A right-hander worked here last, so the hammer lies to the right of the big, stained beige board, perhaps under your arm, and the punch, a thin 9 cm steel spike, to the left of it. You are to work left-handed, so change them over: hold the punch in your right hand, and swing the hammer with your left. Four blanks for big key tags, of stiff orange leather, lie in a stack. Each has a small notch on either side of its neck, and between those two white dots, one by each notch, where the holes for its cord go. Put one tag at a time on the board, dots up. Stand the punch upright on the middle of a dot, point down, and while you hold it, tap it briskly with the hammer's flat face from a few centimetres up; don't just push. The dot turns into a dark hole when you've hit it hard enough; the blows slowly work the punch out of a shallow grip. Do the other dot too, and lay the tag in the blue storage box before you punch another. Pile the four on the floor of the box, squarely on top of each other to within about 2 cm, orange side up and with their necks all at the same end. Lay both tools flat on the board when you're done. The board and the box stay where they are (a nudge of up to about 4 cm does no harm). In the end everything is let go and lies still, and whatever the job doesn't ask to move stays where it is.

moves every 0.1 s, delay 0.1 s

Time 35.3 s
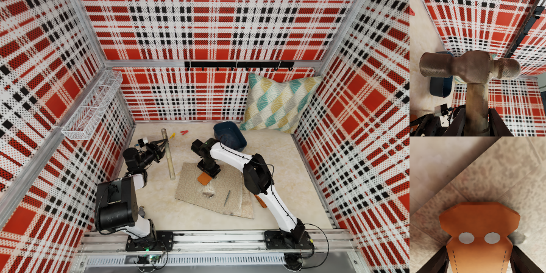C550 R506715363502600498576497435063 L453665382562503578498400506022

R502502507
R502502507
R502502507
R501502506
R500502504
R501502503
R501502503
R501502503
R501502503
R501502503
R501502503
R501502503
R501502503
R501502503
R501502503501501500518
R501502503501501500518
R500502504501501500513
R499502505
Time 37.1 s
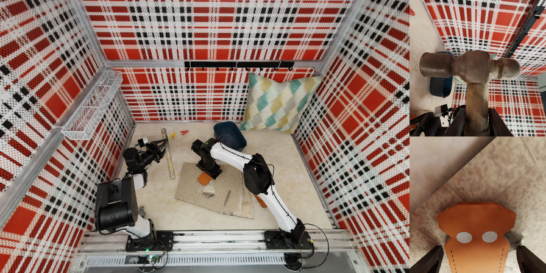C550 R506715363503600498575496434080 L453665382562503578498400506022

R499502504
R500502502
R502501499
R503501498
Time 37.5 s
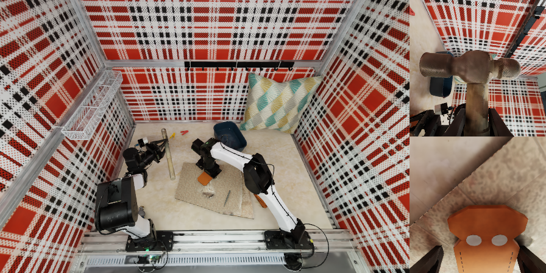C550 R505715365500600500575500434080 L453665382562503578498400506022

R503501498
R502501498
R502501498
R503501498
R502500498
R502501498
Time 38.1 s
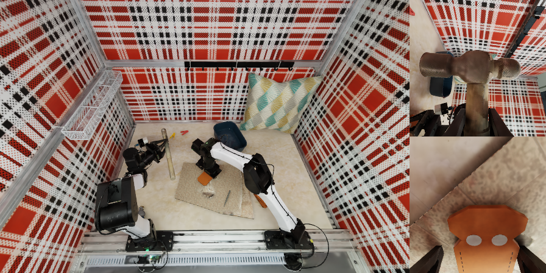C550 R505715365500600500575500434080 L453665382562503578498400506022

R502501498
R502501498
R502501498
R503501499
R503501499
R504497498
R504494497
R505491496
R506488495
R506488496
R506488496
R506488496
R506488495
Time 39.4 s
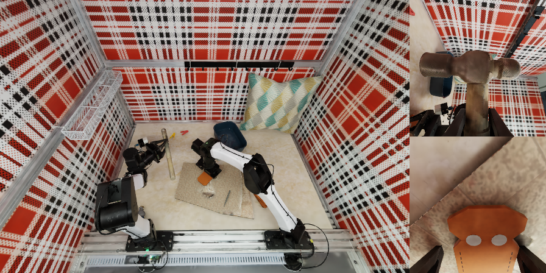C550 R505715365501600500575499434080 L453665382562503578498400506022

R505488495
R504489496
R503489496
R500490498
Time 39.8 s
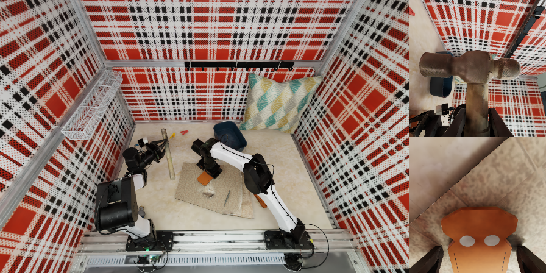C550 R507715363505600498575496434080 L453665382562503578498400506022

R497491501501499503500
R493491504502499504500
R492492505503500504500
R492492505503500504500
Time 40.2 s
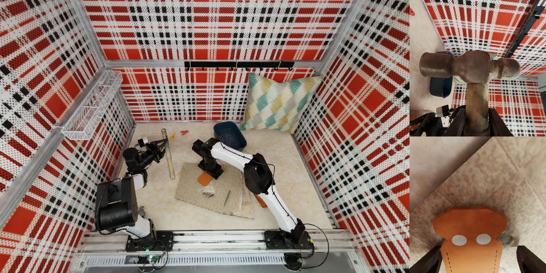C550 R509714362506600497575494434080 L453665382562503578498400506022

R493493505502500504500
R493496505502500504500
R493498504502500503500
R494499503501500503500
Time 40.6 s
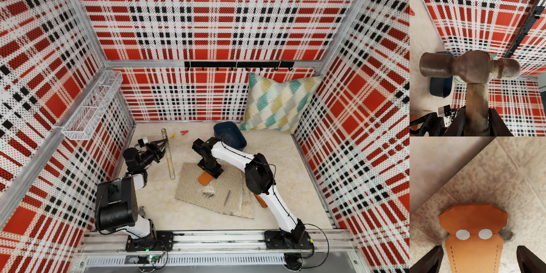C550 R508713363504600499575496434080 L453665382562503578498400506022

R496499502
R497499502
R498499501
hold
